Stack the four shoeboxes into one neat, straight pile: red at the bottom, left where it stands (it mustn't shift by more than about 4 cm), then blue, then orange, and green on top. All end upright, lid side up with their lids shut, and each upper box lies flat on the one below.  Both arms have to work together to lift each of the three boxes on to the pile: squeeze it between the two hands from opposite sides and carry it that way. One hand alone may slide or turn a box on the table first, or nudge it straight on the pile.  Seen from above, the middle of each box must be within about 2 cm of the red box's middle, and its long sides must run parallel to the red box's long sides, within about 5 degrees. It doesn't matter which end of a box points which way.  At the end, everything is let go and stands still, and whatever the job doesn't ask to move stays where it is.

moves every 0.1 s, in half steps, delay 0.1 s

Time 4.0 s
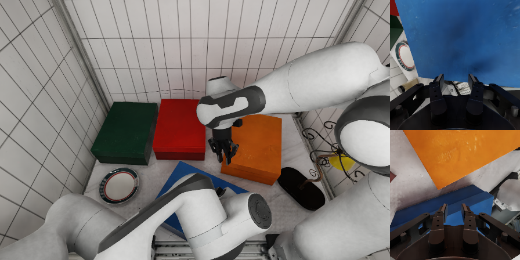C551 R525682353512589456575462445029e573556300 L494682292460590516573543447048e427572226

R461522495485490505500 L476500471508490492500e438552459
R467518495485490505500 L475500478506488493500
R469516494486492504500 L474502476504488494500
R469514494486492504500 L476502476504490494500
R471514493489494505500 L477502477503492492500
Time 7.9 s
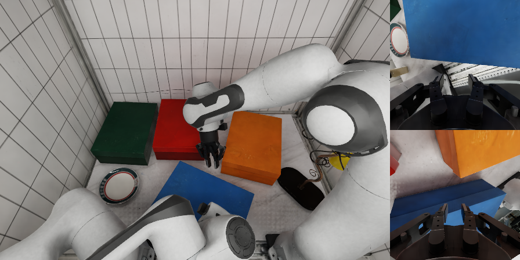C551 R515688352514584447581460458026e566562313 L488682281466593516582538458048e408585218

R502586495 L493556510
R500600500 L494562511
R497606503 L496566511e547478501
R498604505 L495564509e550478500
R499600507 L495558509
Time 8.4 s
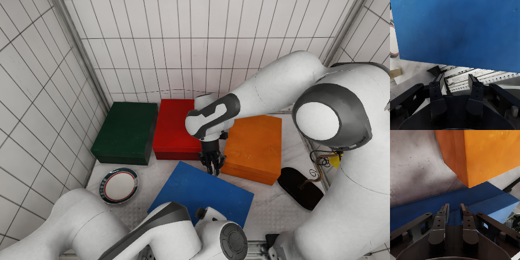C551 R516701349513583446581459457023e564565317 L486692281466593517583538458048e411584218

R490572498 L500540515
R485548487504494498500 L506524519
R481526478501494497500 L512510527498504496500
R480512474499496498500 L516504530502504495500
R481508476 L513502529504504494500e514510487
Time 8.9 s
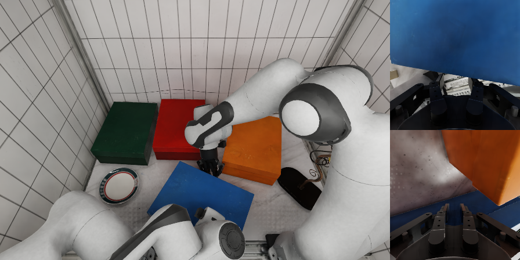C551 R515710346514582445581459458023e561569322 L486697284466593517583538459048e418583217

R483508472497500497500 L514500531506504493500e509516485
R481506467 L514500536508504492500
R480506461495500498500 L516496541509504491500
R479506457492500497500 L516494546511504491500
R476506451490500498500 L518494551513504490500
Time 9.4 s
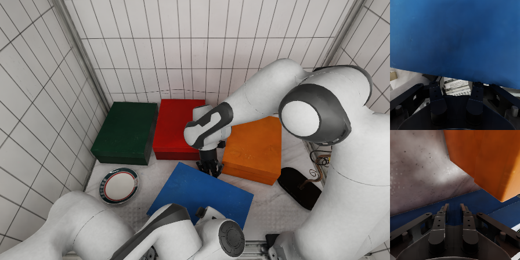C551 R514710345514582445581459459023e561569322 L487698284467593516583537457048e419583216

R476504445490500498500 L520492555515504489500e506538469
R475504443490500498500 L521492556515504489500e505542467
R476504445490500498500 L519492557516504491500
R476504445490500498500 L517490558516504491500
R476504445490500498500 L517490558516502491500
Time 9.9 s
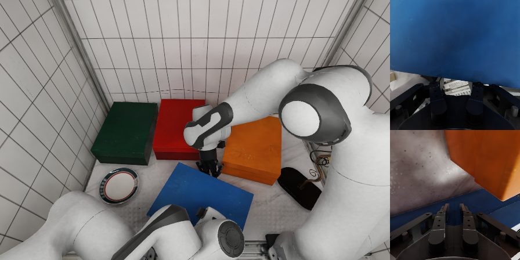C551 R514710345514582445581459459023e561569322 L488698284468593516582536456048e418584216

R476504445490500498500 L516490556516500491500
R476504445490500498500 L514488557516500491500
R476504445490500498500 L514488557516500491500
R476504445490500498500 L514488557516500491500
R476504445490500498500 L514488557516500491500
R479492442490500498500 L515478554516502493500
R481480436488502499500 L517466549516502493500
R486452434488502499500 L521440548518504492500
R493426431488504499500 L525416546518506492500
